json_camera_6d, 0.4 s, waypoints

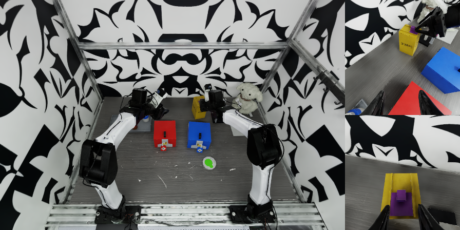R 190 -80 1009, -18 -29 94, 98 -16 14, 38. L -47 -35 891, 64 -9 77, 65 59 -47, 46. Camera 892, 1 -63 -78
{"right": {"position": [0.190, -0.080, 1.009], "rotation": [-0.108, -0.944, -0.312, 0.978, -0.158, 0.137], "gripper": 0.038}, "left": {"position": [-0.047, -0.035, 0.891], "rotation": [0.411, -0.800, -0.437, 0.652, 0.593, -0.473], "gripper": 0.046}}

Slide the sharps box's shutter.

{"right": {"position": [0.188, -0.095, 0.996], "rotation": [-0.094, -0.928, -0.361, 0.978, -0.154, 0.142], "gripper": 0.038}, "left": {"position": [-0.047, -0.035, 0.891], "rotation": [0.411, -0.800, -0.436, 0.651, 0.593, -0.474], "gripper": 0.046}}
